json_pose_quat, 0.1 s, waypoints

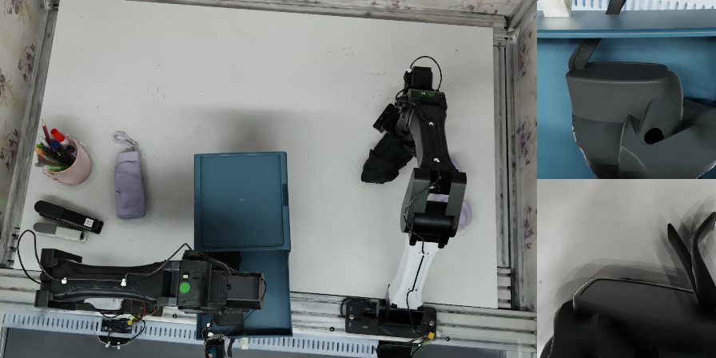R 415 -308 26, 2 0 -100, -54 -84 -1, 87. L 4 53 234, 0 -13 -99, -11 99 -13, 70. Camera -83 -37 1455, 26 2 -97, 8 -100 0
{"right": {"position": [0.415, -0.308, 0.026], "rotation": [0.000, -0.959, 0.283, -0.010], "gripper": 0.087}, "left": {"position": [0.004, 0.053, 0.234], "rotation": [0.001, 0.053, -0.996, 0.067], "gripper": 0.070}}

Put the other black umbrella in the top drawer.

{"right": {"position": [0.411, -0.307, 0.010], "rotation": [-0.004, -0.960, 0.281, 0.001]}, "left": {"position": [0.009, 0.056, 0.270], "rotation": [0.007, 0.080, -0.989, 0.127]}}
